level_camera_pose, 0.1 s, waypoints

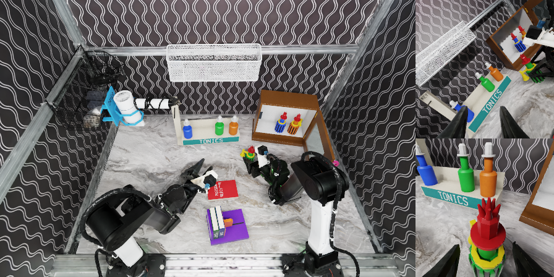R 193 830 555, -45 21 87, 89 0 47, 64. L -13 709 433, 52 -7 85, 66 66 -35, 41. Camera 888, -1 78 62, 100 1 0
R548707389455521587589500547064 L497677358552493585566566465041

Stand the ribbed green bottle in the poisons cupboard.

R548712390455525586589501546064 L497677358552494585566566465040
